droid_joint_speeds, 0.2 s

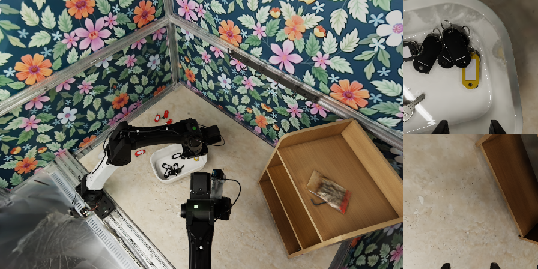R joints 42 83 76 -63 30 6, 292 -155 214, 55 -17 -82, 38 -82 43, 33. L joints -30 130 117 -72 -14 -85, 421 108 92, 18 17 -97, 82 -57 6, 31. Camera 60 -259 1010, 41 37 -83, 67 -74 0

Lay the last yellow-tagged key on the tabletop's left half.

[0.00, 0.00, 0.00, 0.00, 0.00, 0.00, 0.63, 0.05, 0.06, -0.25, 0.32, 0.00, 0.05, 0.68]
